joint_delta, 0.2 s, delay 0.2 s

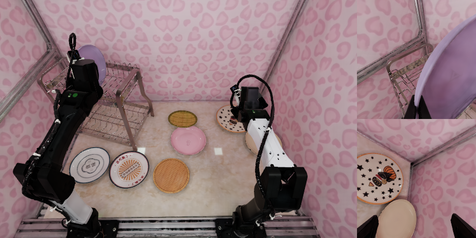R joints -1 89 81 -27 24 -37, 451 -384 272, 74 -42 -53, 8 -73 68, 94. L joints -10 96 107 -27 -53 -1, 466 361 433, 70 69 -17, 66 -72 -20, 5. Camera -130 -52 873, 64 0 -77, -1 -100 -1

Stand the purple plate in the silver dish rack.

L502501498504493507513
